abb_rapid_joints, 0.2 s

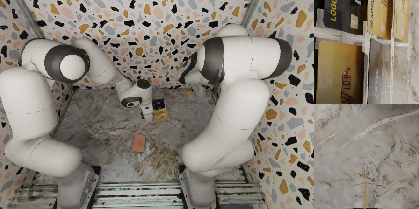R joints 10 9 -14 -139 3 150 -71, 504 -343 174, 5 -2 -100, 94 33 4, 1. L joints -16 24 -20 -136 37 159 47, 387 -20 83, 11 2 -99, -94 -31 -11, 5. Camera -208 -72 868, 65 -3 -76, -2 -100 2
T_ROB_R: MoveAbsJ [9.9,8.6,-13.9,-138.6,2.7,150.1,-70.6], vmax, fine, tool0;
T_ROB_R: g_MoveTo 0.9;
T_ROB_L: MoveAbsJ [-16.2,24.2,-20.3,-135.9,37.5,159.0,47.1], vmax, fine, tool0;
T_ROB_L: g_MoveTo 5.3;

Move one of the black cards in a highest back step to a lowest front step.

T_ROB_R: g_MoveTo 0.0;
T_ROB_L: MoveAbsJ [-9.5,18.3,-27.4,-137.2,27.0,153.6,57.9], vmax, fine, tool0;
T_ROB_L: g_MoveTo 8.0;
